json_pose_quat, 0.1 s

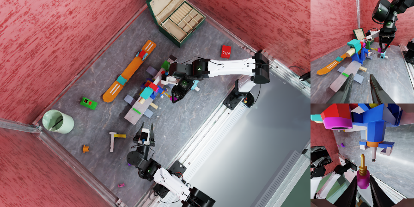R 239 -12 165, -6 64 -77, 2 -77 -64, 23. L 256 177 189, 49 -86 -14, -87 -49 0, 34. Camera 149 255 1323, 13 -16 -98, -77 -64 0
{"right": {"position": [0.239, -0.012, 0.165], "rotation": [0.340, -0.940, -0.022, 0.026], "gripper": 0.023}, "left": {"position": [0.256, 0.177, 0.189], "rotation": [0.331, 0.653, -0.379, 0.566], "gripper": 0.034}}

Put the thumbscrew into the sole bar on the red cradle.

{"right": {"position": [0.255, -0.001, 0.180], "rotation": [0.376, -0.926, -0.027, 0.013], "gripper": 0.000}, "left": {"rotation": [0.331, 0.652, -0.379, 0.567]}}
